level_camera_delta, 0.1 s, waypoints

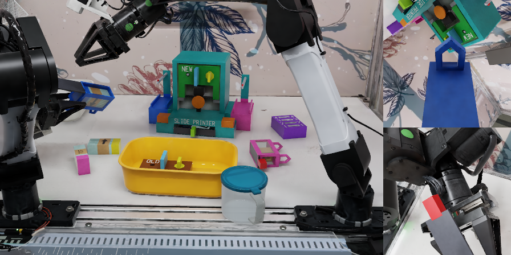R -220 202 882, -80 55 -22, -29 -4 96, 41. L -253 308 929, 78 11 62, -45 -59 67, 34. Camera 467, 0 37 93, 100 0 0

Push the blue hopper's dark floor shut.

R488504490534473516499 L502512498487498492486
